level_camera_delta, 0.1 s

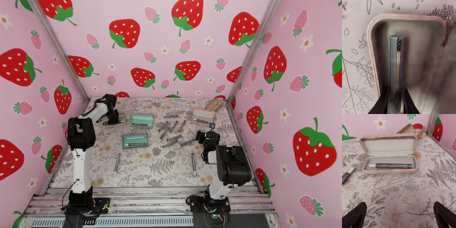R 258 826 543, 17 42 89, 98 4 -21, 96. L -368 874 655, -5 97 24, -21 -24 95, 22. Camera 893, 2 76 65, 100 -3 0

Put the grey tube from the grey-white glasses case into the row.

L499501502501501501499
